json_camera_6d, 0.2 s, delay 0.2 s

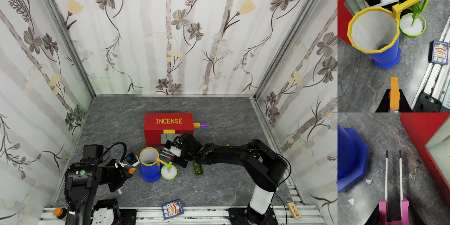R 28 239 919, -57 31 76, 38 -72 58, 35. L -165 255 711, 52 27 81, 48 69 -54, 13. Camera 891, 1 -63 -77
{"right": {"position": [0.028, 0.239, 0.919], "rotation": [-0.724, -0.623, -0.296, 0.383, -0.720, 0.580], "gripper": 0.035}, "left": {"position": [-0.165, 0.255, 0.711], "rotation": [0.706, -0.671, -0.226, 0.485, 0.691, -0.536], "gripper": 0.013}}

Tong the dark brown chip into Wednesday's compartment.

{"right": {"position": [0.018, 0.242, 0.925], "rotation": [-0.715, -0.615, -0.333, 0.355, -0.729, 0.585], "gripper": 0.034}, "left": {"position": [-0.164, 0.255, 0.710], "rotation": [0.705, -0.672, -0.227, 0.485, 0.691, -0.537], "gripper": 0.000}}
